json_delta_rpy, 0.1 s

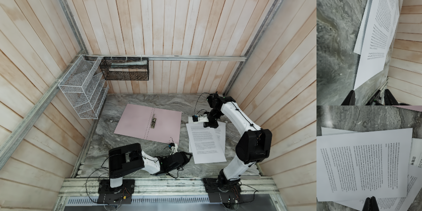R 312 -244 145, 0 14 -99, 100 -3 0, 0. L 146 -123 55, 41 -78 -46, 20 -42 89, 38. Camera -126 72 876, 65 -1 -76, -1 -100 1

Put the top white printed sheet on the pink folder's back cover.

{"right": {"position": {"x": -1.4, "y": -2.5, "z": -0.1}, "rotation": {"roll": -0.4, "pitch": -0.4, "yaw": 0.7}}, "left": {"grip": 0.40}}
